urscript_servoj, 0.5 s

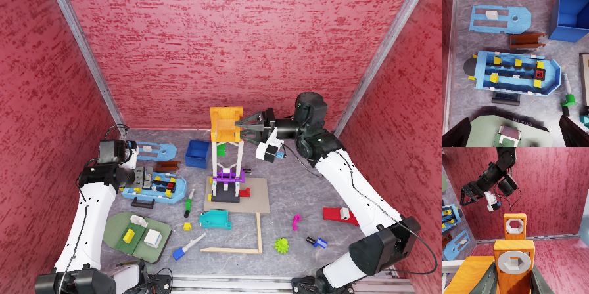R joints 22 91 95 -10 -66 -88, 315 -9 458, 2 100 -5, 12 5 99, 34. L joints 8 69 69 -57 4 6, 298 334 229, 53 0 -85, 1 -100 0, 97. Camera -122 37 898, 65 1 -76, 2 -100 1
servoj([0.3823, 1.5796, 1.6612, -0.1784, -1.1598, -1.5377]) # right
rq_move(166) # right
servoj([0.1334, 1.2099, 1.1958, -1.0036, 0.0693, 0.1120]) # left
rq_move(0) # left

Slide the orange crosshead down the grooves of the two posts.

servoj([0.3643, 1.5891, 1.6563, -0.0178, -1.1735, -1.5183]) # right
rq_move(255) # right
